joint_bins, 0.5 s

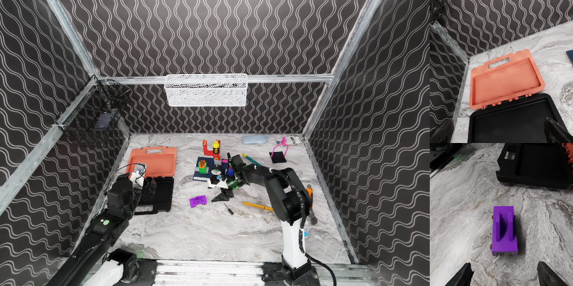R joints 26 119 72 -26 -58 -71, 306 -2 64, -23 84 -50, 96 27 0, 66. L joints -16 42 31 -13 -20 13, 294 286 221, 91 12 -39, -3 -93 -36, 94. Camera -82 -44 870, 66 4 -75, 3 -100 -3

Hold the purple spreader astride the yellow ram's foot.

131 135 131 134 128 131 178 128 128 128 128 128 128 253
